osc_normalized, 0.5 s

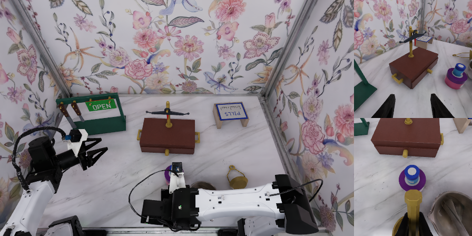R 139 -53 157, 74 4 -68, 4 -100 -2, 13. L 275 224 211, 60 -78 -18, -79 -61 1, 48. Camera -144 -53 865, 64 0 -77, -1 -100 0

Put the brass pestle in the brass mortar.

[-0.034, 0.037, -0.079, -0.025, -0.019, 0.059, 1.00, 0.000, 0.000, 0.000, 0.000, 0.000, 0.000, -0.01]
